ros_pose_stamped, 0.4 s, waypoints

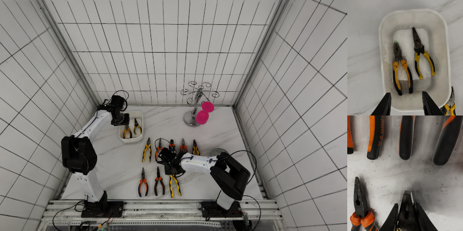R 197 -46 25, 18 16 -97, 15 -98 -13, 24. L 456 258 153, 40 3 -91, 8 -100 0, 41. Camera -116 -55 899, 65 0 -76, 0 -100 0
right_pose: {position: {x: 0.1968, y: -0.0460, z: 0.0247}, orientation: {x: -0.990, y: -0.069, z: -0.099, w: 0.074}}
right_gripper: {position: 0.0244}
left_pose: {position: {x: 0.4562, y: 0.2584, z: 0.1530}, orientation: {x: -0.978, y: -0.038, z: -0.206, w: 0.008}}
left_gripper: {position: 0.0411}

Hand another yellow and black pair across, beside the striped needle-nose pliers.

right_pose: {position: {x: 0.1941, y: -0.0485, z: 0.0234}, orientation: {x: -0.991, y: -0.067, z: -0.093, w: 0.071}}
right_gripper: {position: 0.0000}
left_pose: {position: {x: 0.4561, y: 0.2587, z: 0.1528}, orientation: {x: -0.978, y: -0.040, z: -0.206, w: 0.008}}
left_gripper: {position: 0.0418}
